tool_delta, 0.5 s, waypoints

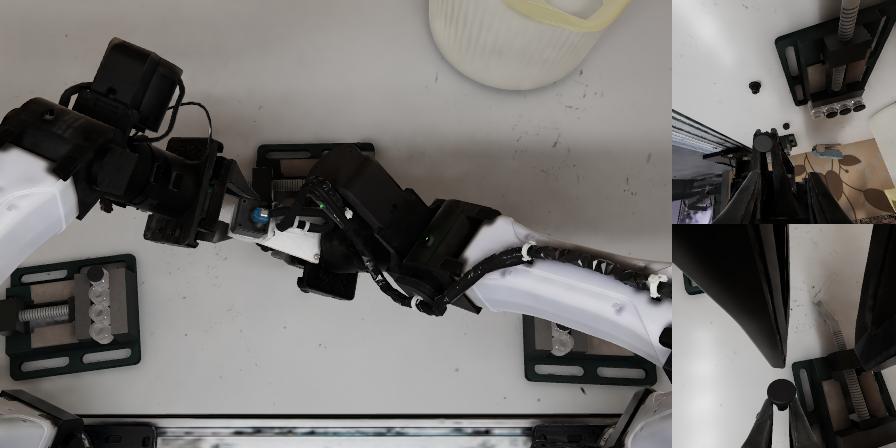R -61 777 246, -67 72 19, 17 -11 98, 10. L -100 728 266, 58 81 2, 22 -18 96, 32. Camera 878, -1 94 33, 100 1 0

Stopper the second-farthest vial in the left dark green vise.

R524516489492511500490 L499500510502499498501
